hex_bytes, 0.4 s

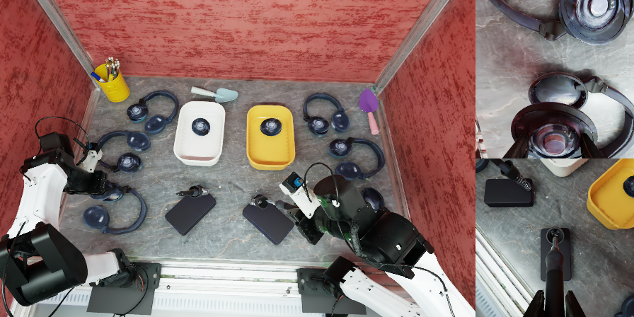R 142 641 168, -42 82 40, 69 0 73, 16. L -418 803 279, -1 99 14, 100 2 -5, 44. Camera 901, 1 90 43, 100 -1 0

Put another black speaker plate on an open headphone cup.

7E780192F8087B57EDFFF77F8489E179D73F7E3B9B
